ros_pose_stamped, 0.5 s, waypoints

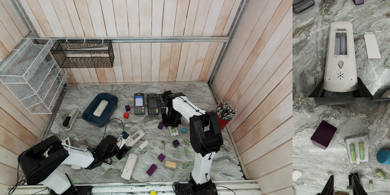R 320 -205 67, -6 4 -100, -3 -100 -4, 30. L 240 45 13, 53 -57 -63, -73 -68 0, 48. Camera -138 -68 891, 64 -1 -77, -2 -100 -1
right_pose: {position: {x: 0.3200, y: -0.2051, z: 0.0672}, orientation: {x: -0.999, y: 0.017, z: 0.029, w: 0.019}}
right_gripper: {position: 0.0302}
left_pose: {position: {x: 0.2402, y: 0.0452, z: 0.0132}, orientation: {x: 0.827, y: -0.360, z: 0.396, w: 0.172}}
left_gripper: {position: 0.0483}

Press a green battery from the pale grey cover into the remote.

right_pose: {position: {x: 0.3265, y: -0.2277, z: 0.0538}, orientation: {x: -0.997, y: -0.080, z: 0.018, w: 0.002}}
right_gripper: {position: 0.0297}
left_pose: {position: {x: 0.2401, y: 0.0454, z: 0.0131}, orientation: {x: 0.826, y: -0.361, z: 0.397, w: 0.171}}
left_gripper: {position: 0.0415}
